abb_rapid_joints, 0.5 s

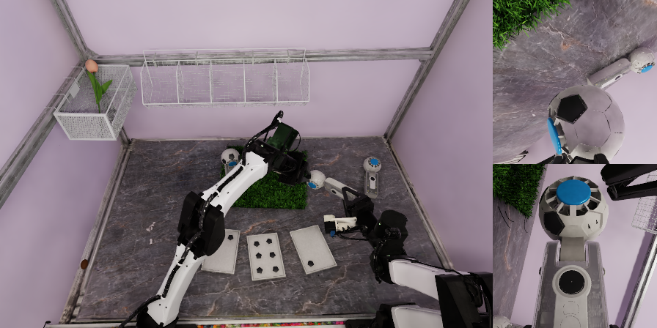R joints 3 72 13 53 -14 -105, 351 -249 151, 95 29 -12, 4 26 96, 47. L joints -40 138 135 -50 26 -104, 421 -134 161, 14 -69 -71, 78 -36 51, 18. Camera -120 67 878, 64 -1 -77, -2 -100 -1
T_ROB_R: MoveAbsJ [3.1,72.3,12.5,53.1,-14.3,-105.3], vmax, fine, tool0;
T_ROB_R: g_MoveTo 46.6;
T_ROB_L: MoveAbsJ [-39.7,137.6,135.3,-49.6,26.1,-103.9], vmax, fine, tool0;
T_ROB_L: g_MoveTo 17.6;

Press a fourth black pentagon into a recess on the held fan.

T_ROB_R: g_MoveTo 1.3;
T_ROB_L: MoveAbsJ [-40.1,138.1,135.7,-48.9,25.9,-104.3], vmax, fine, tool0;
T_ROB_L: g_MoveTo 11.6;
